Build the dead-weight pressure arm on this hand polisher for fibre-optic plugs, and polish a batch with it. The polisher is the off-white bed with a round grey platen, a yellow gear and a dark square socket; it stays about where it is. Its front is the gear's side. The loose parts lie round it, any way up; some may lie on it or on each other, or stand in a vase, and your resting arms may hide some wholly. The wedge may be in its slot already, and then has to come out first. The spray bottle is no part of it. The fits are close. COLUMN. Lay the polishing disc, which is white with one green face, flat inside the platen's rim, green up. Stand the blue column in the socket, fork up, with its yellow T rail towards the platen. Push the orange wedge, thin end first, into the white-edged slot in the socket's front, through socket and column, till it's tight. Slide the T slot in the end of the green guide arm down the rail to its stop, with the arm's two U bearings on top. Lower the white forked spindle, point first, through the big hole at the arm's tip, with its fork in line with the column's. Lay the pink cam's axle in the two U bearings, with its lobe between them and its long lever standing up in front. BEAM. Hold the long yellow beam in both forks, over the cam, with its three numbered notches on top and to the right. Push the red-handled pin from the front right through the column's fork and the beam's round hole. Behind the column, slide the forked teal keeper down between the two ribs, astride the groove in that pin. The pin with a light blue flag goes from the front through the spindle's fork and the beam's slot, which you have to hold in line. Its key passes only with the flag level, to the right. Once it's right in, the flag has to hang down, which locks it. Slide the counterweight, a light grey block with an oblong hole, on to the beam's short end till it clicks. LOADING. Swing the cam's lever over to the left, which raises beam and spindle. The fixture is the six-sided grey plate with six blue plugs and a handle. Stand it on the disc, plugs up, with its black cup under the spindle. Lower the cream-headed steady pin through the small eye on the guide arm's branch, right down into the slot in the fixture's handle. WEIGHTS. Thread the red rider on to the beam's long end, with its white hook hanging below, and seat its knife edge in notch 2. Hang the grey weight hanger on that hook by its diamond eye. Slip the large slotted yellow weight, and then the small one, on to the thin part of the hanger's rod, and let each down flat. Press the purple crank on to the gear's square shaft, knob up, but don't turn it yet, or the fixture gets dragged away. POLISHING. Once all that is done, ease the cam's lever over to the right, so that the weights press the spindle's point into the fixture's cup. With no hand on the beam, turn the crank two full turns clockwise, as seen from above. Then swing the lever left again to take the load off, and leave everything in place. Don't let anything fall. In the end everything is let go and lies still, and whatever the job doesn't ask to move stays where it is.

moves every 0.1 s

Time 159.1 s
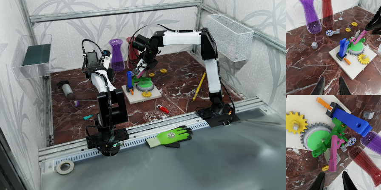C537 R498669544477586545425455549028 L455660516527548584595500470023

R523495489496524506500
R526506495496528506505
R528515497496529505505
R528518496497530505500
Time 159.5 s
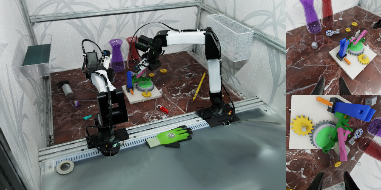C537 R504670541482587546442453567033 L455660516527548584595500470023

R526514496498530507500
R525511496499530508500
R525510497499530508500
R525510498500530509500
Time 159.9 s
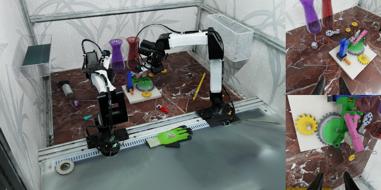C537 R511673540488587547465452580033 L455660516527548584595500470023

R526512498500530508500
R526512498501530509500
R525511498502530509500
R524510498502528509500
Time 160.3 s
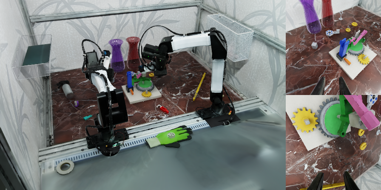C537 R518677538494587549492451587033 L455660516527548584595500470023

R521508499503526508500
R519507500503522507500
R513504501503516505500
R512504501503513503500
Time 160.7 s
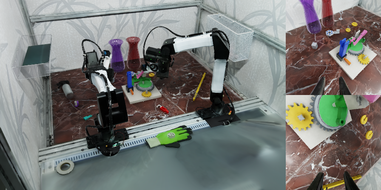C537 R522679538497587550511451586033 L455660516527548584595500470023

R511503501503512503500
R513505501504512502500
R513505500504512502500
R513504501504512503500
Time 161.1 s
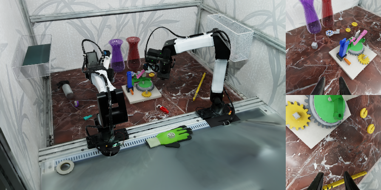C537 R525680537499586550521451585033 L455660516527548584595500470023

R511503501504511502500
R508502502503508501500
R505501503503505500500
R506501502503504499500
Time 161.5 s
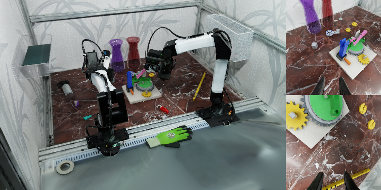C537 R526680537500586551527451583033 L455660516527548584595500470023

R505501502503503499500
R505501503503503498500
R505501502503502498500
R504501502
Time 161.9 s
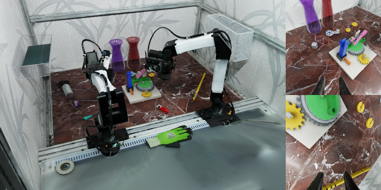C537 R527680538501585553529449581033 L455660516527548584595500470023

R503501501
R502501500
hold
R508505498500507502500
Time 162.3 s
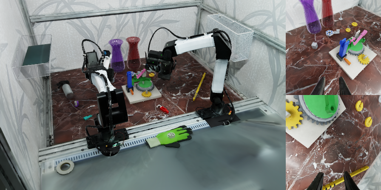C537 R527680538502584554529448580033 L455660516527548584595500470023

R515508497501514506500
R521510496502520509500
R521507497503523512500
R520506498504525513500
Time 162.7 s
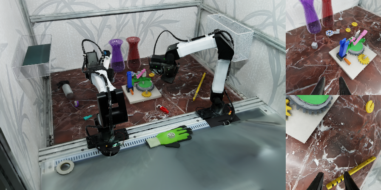C537 R535684536508584554545449573033 L455660516527548584595500470023

R520506498505526514500
R521507498506526514500
R521507498506526514500
R521507499507526515500
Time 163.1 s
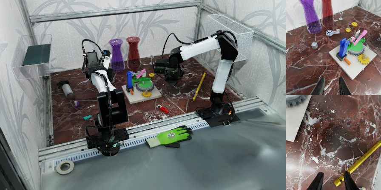C537 R543687535513582556567451556033 L455660516527548584595500470023

R521507499507526515500
R521507499508526515500
R520507499508526515500
R521507499508525515500
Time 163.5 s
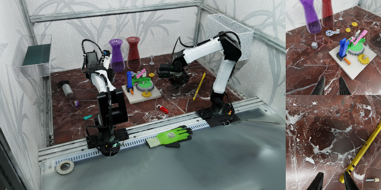C537 R550690534517580558583457534033 L455660516527548584595500470023

R522508500509525516500
R522507500510525516500
R521507500510525516500
R521507500510524516500
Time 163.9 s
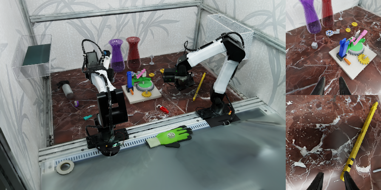C537 R559693533521577560594466510033 L455660516527548584595500470023

R522508501511524516500
R523508501511524516500
R523508501511524516500
R523508502512523516500
